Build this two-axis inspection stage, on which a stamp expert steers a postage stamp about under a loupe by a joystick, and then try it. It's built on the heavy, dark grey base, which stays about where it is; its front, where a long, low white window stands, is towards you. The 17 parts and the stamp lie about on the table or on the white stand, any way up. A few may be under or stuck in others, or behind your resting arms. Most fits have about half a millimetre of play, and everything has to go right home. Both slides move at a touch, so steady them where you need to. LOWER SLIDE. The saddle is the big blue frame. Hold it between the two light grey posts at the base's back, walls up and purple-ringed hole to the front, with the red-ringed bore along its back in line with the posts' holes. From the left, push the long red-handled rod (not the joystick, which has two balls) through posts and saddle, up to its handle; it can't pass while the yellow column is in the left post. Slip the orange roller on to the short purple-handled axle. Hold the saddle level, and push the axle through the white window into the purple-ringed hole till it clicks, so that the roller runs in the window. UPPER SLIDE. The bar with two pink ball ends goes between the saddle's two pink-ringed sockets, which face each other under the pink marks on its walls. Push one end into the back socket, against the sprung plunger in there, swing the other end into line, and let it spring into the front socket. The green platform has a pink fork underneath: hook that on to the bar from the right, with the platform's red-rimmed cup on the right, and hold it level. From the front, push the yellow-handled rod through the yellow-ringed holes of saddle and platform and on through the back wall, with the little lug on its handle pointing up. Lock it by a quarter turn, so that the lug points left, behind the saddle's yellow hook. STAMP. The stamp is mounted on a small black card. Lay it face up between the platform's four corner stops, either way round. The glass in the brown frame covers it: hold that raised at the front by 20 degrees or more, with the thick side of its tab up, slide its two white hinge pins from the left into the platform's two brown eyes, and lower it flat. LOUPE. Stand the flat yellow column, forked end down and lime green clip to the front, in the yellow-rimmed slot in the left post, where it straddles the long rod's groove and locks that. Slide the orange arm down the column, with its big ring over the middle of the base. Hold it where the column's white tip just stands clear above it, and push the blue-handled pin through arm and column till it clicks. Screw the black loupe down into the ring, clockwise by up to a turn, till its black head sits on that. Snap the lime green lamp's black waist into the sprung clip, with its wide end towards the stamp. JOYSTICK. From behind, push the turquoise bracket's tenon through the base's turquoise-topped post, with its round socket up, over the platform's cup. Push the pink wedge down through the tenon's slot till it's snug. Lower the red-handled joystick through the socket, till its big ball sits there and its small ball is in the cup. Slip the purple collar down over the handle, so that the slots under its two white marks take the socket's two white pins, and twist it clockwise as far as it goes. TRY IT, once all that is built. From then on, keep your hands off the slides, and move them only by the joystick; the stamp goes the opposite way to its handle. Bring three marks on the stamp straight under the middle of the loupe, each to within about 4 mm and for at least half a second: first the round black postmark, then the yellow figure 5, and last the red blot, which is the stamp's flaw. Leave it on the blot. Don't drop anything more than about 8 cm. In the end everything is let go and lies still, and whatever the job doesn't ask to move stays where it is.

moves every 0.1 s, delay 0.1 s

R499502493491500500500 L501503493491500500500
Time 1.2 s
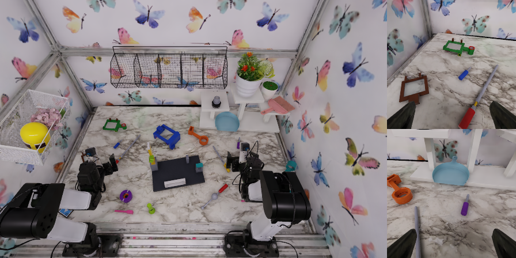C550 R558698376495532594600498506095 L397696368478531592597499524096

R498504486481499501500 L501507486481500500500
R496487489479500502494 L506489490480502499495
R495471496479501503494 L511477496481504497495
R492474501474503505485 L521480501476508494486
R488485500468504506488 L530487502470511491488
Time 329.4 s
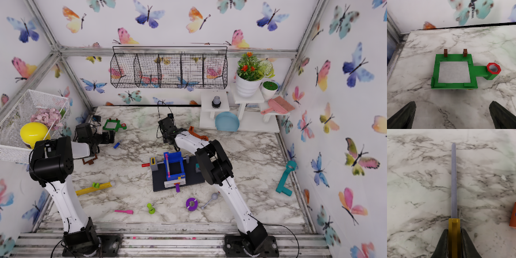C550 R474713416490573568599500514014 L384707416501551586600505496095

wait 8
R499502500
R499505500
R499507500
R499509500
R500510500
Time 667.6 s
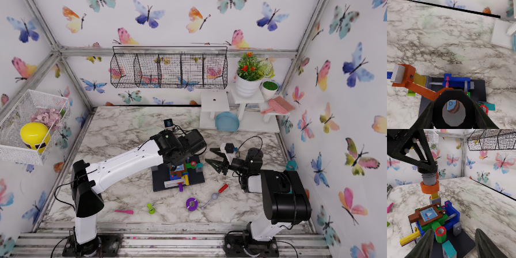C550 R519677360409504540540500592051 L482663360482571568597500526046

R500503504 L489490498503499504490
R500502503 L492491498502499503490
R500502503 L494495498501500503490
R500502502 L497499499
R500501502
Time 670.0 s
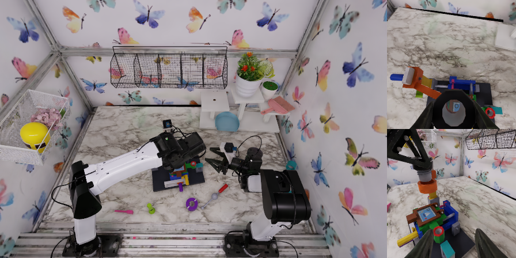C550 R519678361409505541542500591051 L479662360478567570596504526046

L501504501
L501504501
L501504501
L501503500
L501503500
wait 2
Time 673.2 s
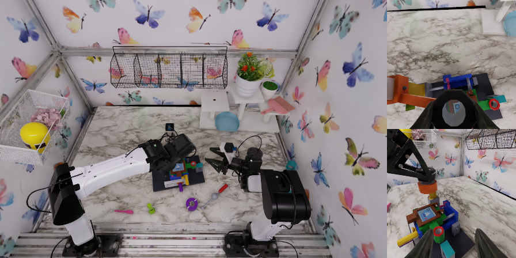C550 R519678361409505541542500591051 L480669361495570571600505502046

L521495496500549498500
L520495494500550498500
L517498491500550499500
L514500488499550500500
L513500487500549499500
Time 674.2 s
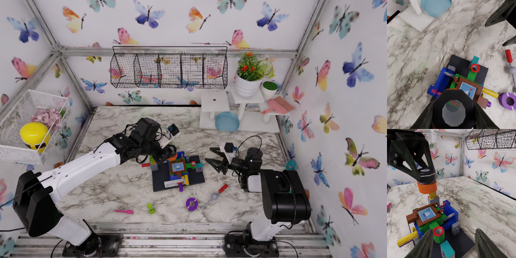C550 R519678361409505541542500591051 L480669360551575542558505419046

L500504479495545500500
L498504478495544499500
L496503477494544499500
L494502476493543498500
L493501476492542499500
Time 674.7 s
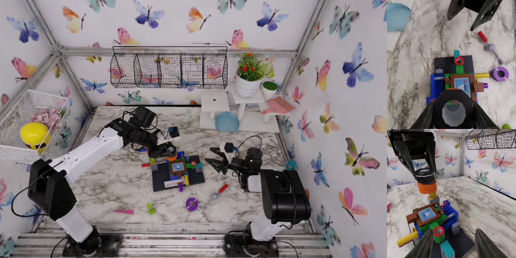C550 R519678361409505541542500591051 L480670360563577509509505401046

L491500475492541498500
L490500478492540499500
L488500480493539500500
L494499491495529499500
L500499501497521497500
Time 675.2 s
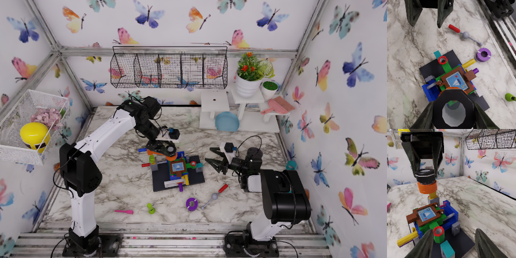C550 R519678361409505541542500591051 L479670360558579479464502407046

L501498501497512497500
L500499500497507496500
L500499498498503495500
L500499500499502495500
L501499500498501495500
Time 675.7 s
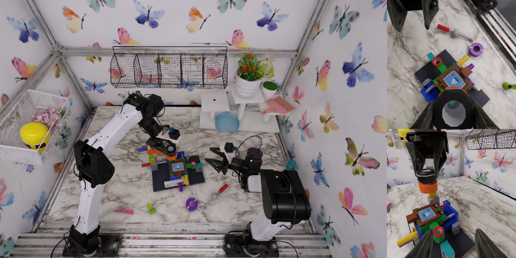C550 R519678361409505541542500591051 L479670360553579471452500413046

L501499500498501495500
L501499499498500496500
L501499499498500497500
hold
hold
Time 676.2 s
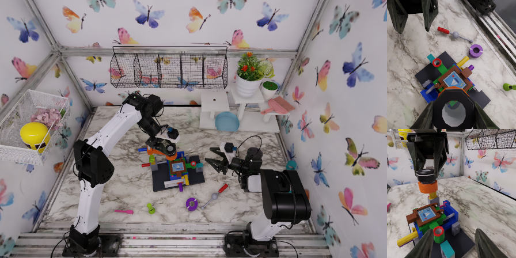C550 R519678361409505541542500591051 L479670361556577469451501413046

hold
L501499499499500499516
L501499499499500499516
L501499499499500499510
L502499498
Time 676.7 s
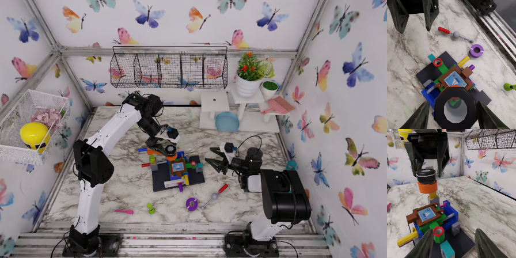C550 R519678361409505541542500591051 L479670361556577470451502413061

L502500498
L501500498
L505499511502484502507
L509499525505468504507
L508492526507456504508
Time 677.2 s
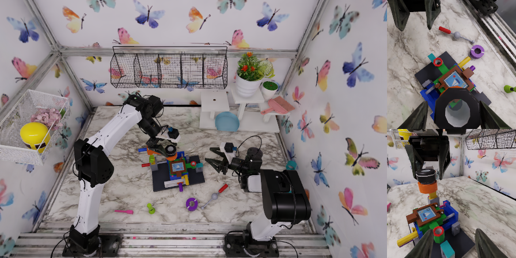C550 R519678361409505541542500591051 L479673361557577470456497410066

L506475527512450502505
L506466522513448498500
L505467521512447496500
L501474520510446496500
L499478521509446496500
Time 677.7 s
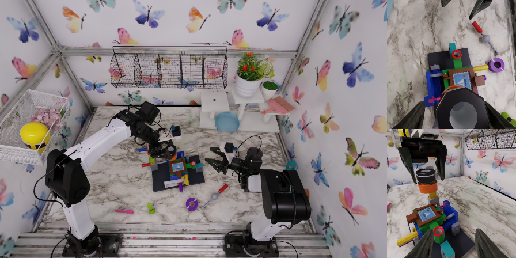C550 R519678361409505541542500591051 L479673362558581503510497401072

L497479520509445496500
L495477519510445496500
L491477516510445497500
L488478513510444497500
L484480510510444498500
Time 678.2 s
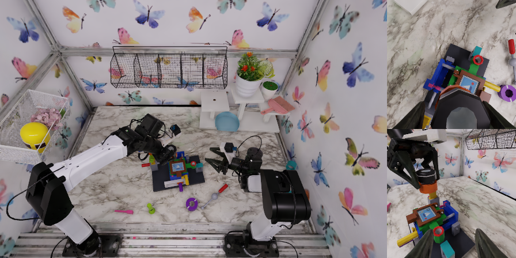C550 R519678361409505541542500591052 L478675361543584534563499422072

L482481508510444499500
L481480507511445500500
L479481503510445500500
L480484501509446501500
L480487502510446502500
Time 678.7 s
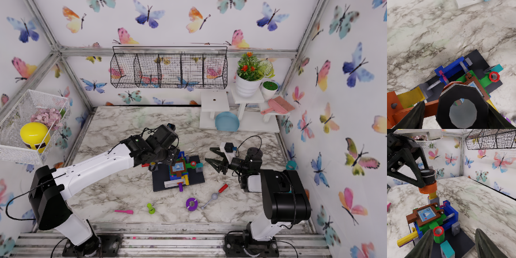C550 R519678361409505541542500591052 L477673359519582554593503463072

L483484505511449502500
L485481504512451502500
L497480507511464500500
L506482509510476498500
L502484507509486499500
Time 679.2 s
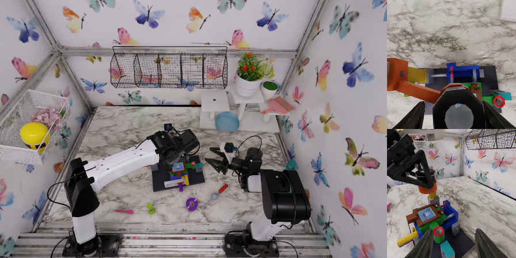C550 R519678361409505541542500591052 L479674359485582556598505518072

L497484506509491500500
L494483505509494502500
L495483506509496502500
L497483506509497502500
L497484506509498502500
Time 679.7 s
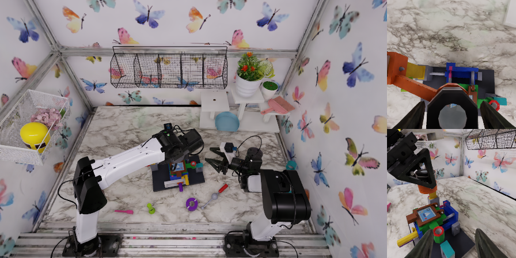C550 R519678361409505541542500591052 L480673360482581555596504526072

L497486506508498502500
L497489505507499501500
L497492504505499501500
L498495503
L499496501
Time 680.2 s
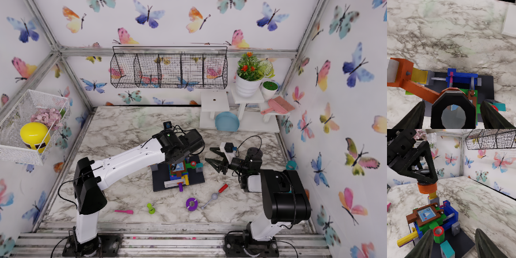C550 R519678361409505541542500591052 L480671361480578560596504528072

L500497500
L501498500
L501498499
L501498499
hold
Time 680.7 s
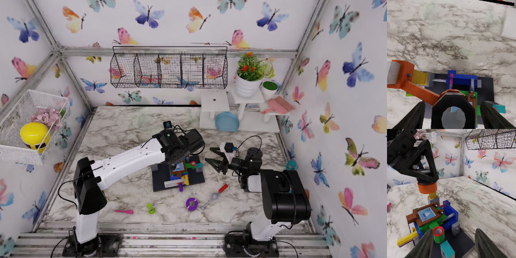C550 R519678361409505541542500591052 L480670361479576561596504528072

hold
hold
hold
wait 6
L500501500499500500495
L500501500499500500495
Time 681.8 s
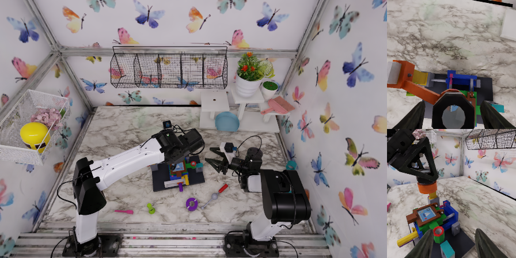C550 R519678361409505541542500591052 L480669361480576561596503528071

L500501500499500500495
L500501500499500500495
L500501500499500500495
L500501500500500500495
L499501500500500500495
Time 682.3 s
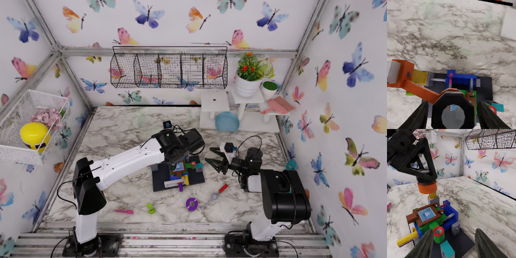C550 R519678361409505541542500591052 L480669361480577561596503528063

L499500500500500500495
L499501500500500500495
L499500500500500500495
L499500500500500500495
L499500500500500500495
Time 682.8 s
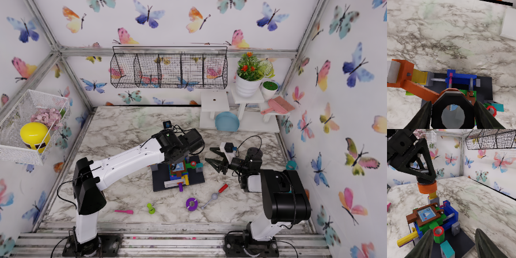C550 R519678361409505541542500591052 L480669361480577561596503528054

L499500500500500500495
L499500500500500500495
L500500500500500500495
L500500500500500500495
L500500500500500500495
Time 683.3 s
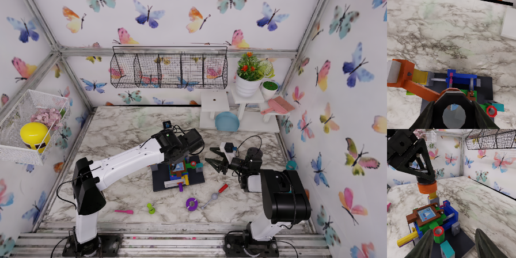C550 R519678361409505541542500591052 L480669361480577561596503528047

L500500500500500500495
L500501501500500500495
L511499504501515499509
L522497507502530497500
L522497505502539498500
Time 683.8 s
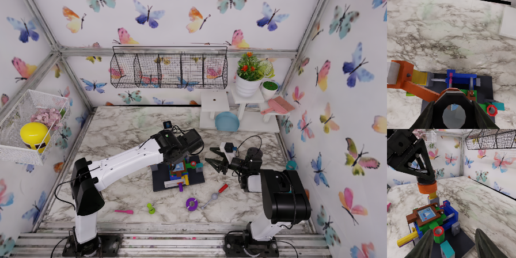C550 R519678361409505541542500591052 L480670361481577561597503526046

L523496503502543498500
L522496501502544499500
L520496500502544499500
L519497499501544499500
L518497497501544500500
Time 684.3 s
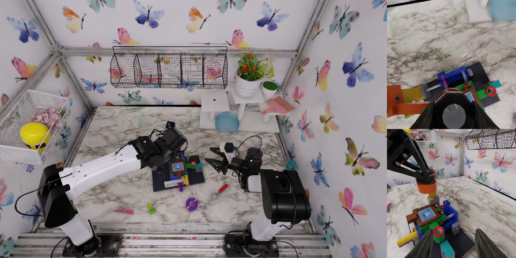C550 R519678361409505541542500591052 L480669360512577563597504477047

L516499494500544500500
L513501491500544501500
L511502490500545501500
L510502490500544501500
L508504488498544501500
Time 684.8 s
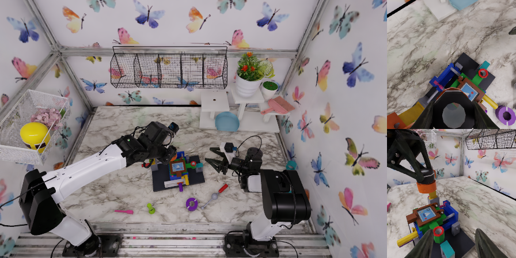C550 R519678361409505541542500591052 L480669360537578550577505436046

L505506485497544501500
L503506484496543501500
L503507484496543502500
L503508484495543502500
L502508483494543502500
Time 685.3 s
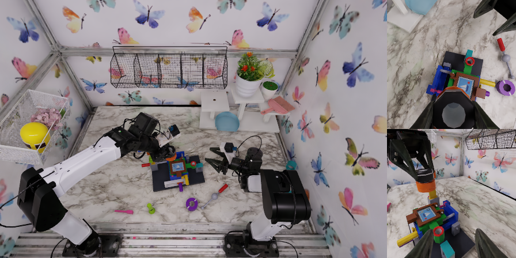C550 R519678361409505541542500591052 L479669359554579529541505409046

L500507482493543501500
L499507481492542500500
L497506481491541500500
L497505480491540500500
L496505482491539501500
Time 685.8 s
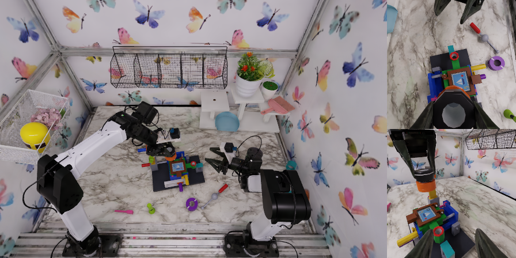C550 R519678361409505541542500591052 L479669359559581502495506400046

L494505485491537501500
L498505495493528500500
L503505505495520499500
L503505504495511498500
L503505500494506498500
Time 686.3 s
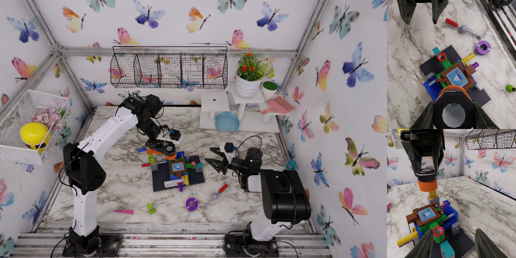C550 R519678361409505541542500591052 L479669361553583481460504408046

L501504497494503498500
L502504499495502497500
L503504500495501497500
L503505501495500497500
L503505501495500498500
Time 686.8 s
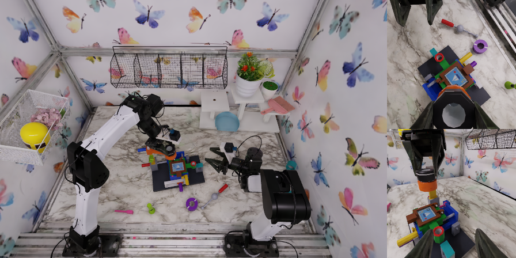C550 R519678361409505541542500591052 L479669360552583478456504410046

L503504500496500499500
L501503500
hold
hold
hold
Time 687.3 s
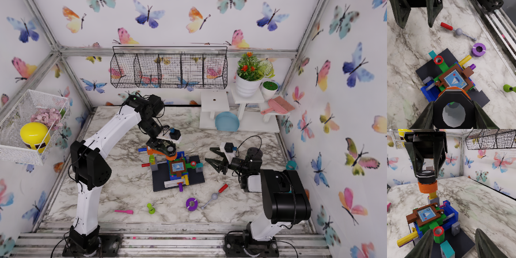C550 R519678361409505541542500591052 L480670360554580474456501410046

L500501500500500501516
L500501500500500501516
L500501501500500500509
hold
hold
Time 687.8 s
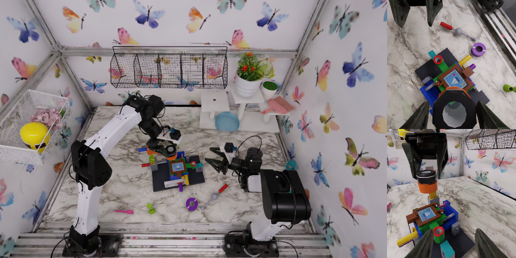C550 R519678361409505541542500591052 L480671360554580474456500410061

hold
L504497512503484501507
L509496525505467502507
L508492524506455502508
L507480523508450500505
L506474519510449497500
L506475518510448495500
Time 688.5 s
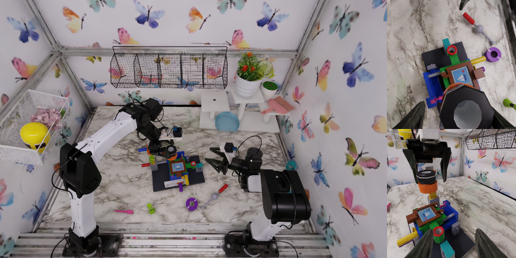C550 R519678361409505541542500591052 L479675363553584489488495401071

L503481516509448495500
L501483516508447495500
L498484514508447495500
L495485512508446495500
L492485510508446496500
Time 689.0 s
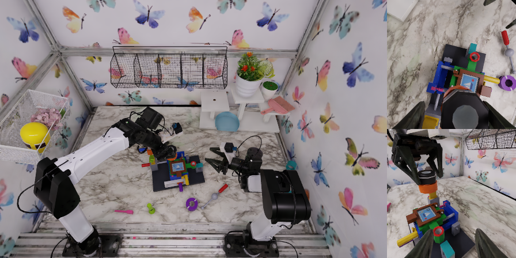C550 R519678361409505541542500591052 L479673363547585523544500410072

L490485509509446496500
L487487506509447498500
L483489502508447500500
L482489501508447500500
L482488501509447500500
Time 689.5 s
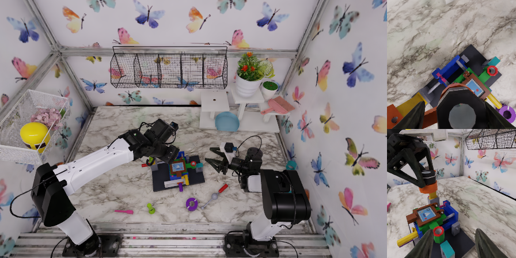C550 R519678361409505541542500591052 L477673360521585548588504453072

L485489503510448501500
L484492501509448502500
L486492501509451502500
L487490500509453503500
L497491503508466501500
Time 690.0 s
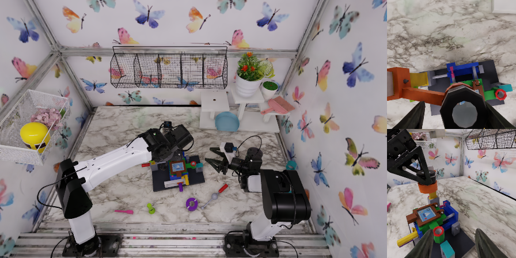C550 R519678361409505541542500591052 L477672360490584554599507508072

L507493505507478499500
L503494503506487500500
L499493502506492501500
L495493501506495502500
L495493501506497502500
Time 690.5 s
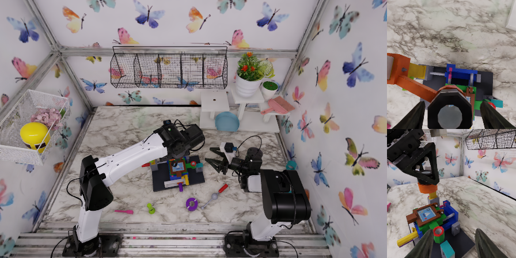C550 R519678361409505541542500591052 L480671361480583552595503531072

L497493502506498502500
L497493502506499503500
L497494502505499502500
L498495502504499502500
L498497501
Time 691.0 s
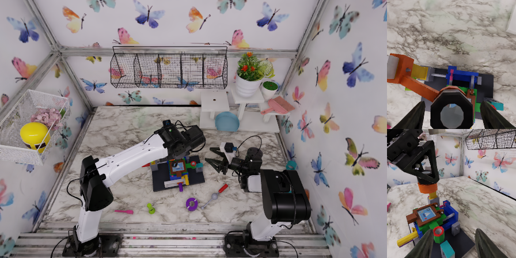C550 R519678361409505541542500591052 L480670361478581554594504533072

L498498501
hold
hold
hold
L500500499500501499495
L500500499500501500495
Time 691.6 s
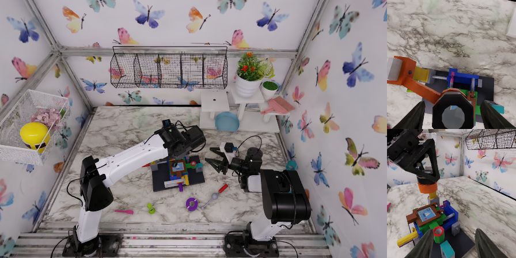C550 R519678361409505541542500591052 L479670362477580556594504533071

L500500499500501499495
L501496500500501498495
L501496500500500498495
L501496500500500499495
L501496500500500499495
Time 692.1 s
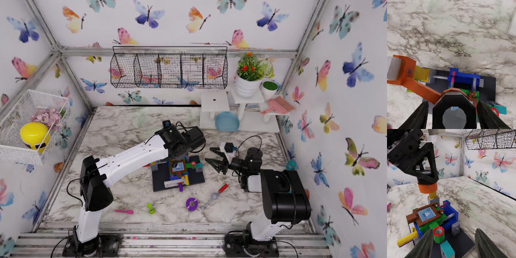C550 R519678361409505541542500591052 L479671362476580555594505533062

L501496500500500499495
L501496500500500499495
L501497500500500499495
L500498499500500499495
L500500499500500500495
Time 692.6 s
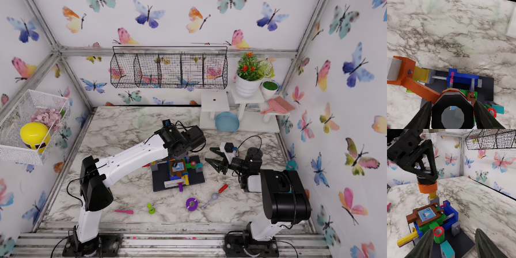C550 R519678361409505541542500591052 L479670362477580556594504533054

L500500499499500500495
L500501499499500500495
L500501499499500500495
L500502500500500500495
L500502500500500500495
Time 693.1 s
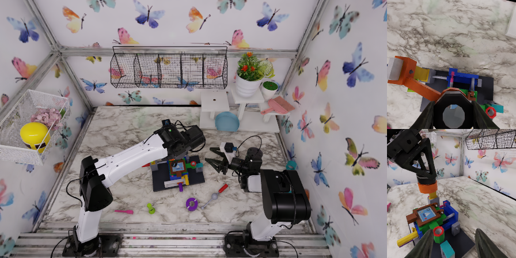C550 R519678361409505541542500591052 L479669362477580556594504533046

L500502500500500500495
L500502500500500500495
L511501505501515498509
L522500509503530496500
L521499507502539497500
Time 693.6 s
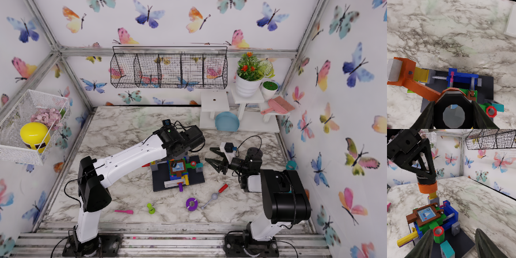C550 R519678361409505541542500591052 L479669362478580556595504531046

L522499506502543497500
L522499504501543497500
L520498503502543498500
L519498501501543498500
L518498500501543498500
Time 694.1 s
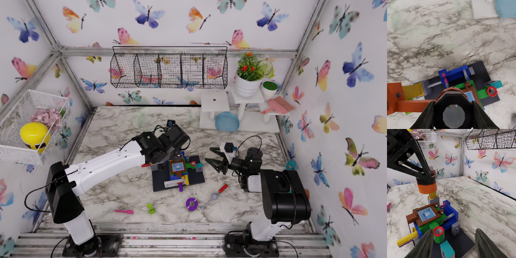C550 R519678361409505541542500591052 L480669361505580560599504486046

L516499498501544498500
L514500496501544499500
L512502493500543499500
L509503491499543500500
L507504490499543500500
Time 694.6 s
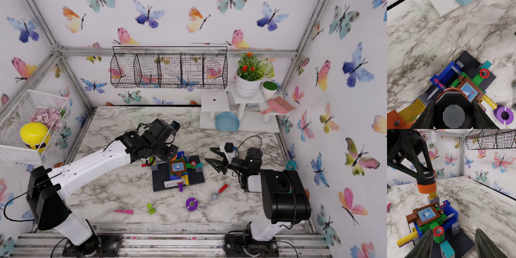C550 R519678361409505541542500591052 L480670360530581550582504443046

L506505489499543500500
L503506487498543500500
L501507485497543501500
L500508486496542501500
L501508486496542501500
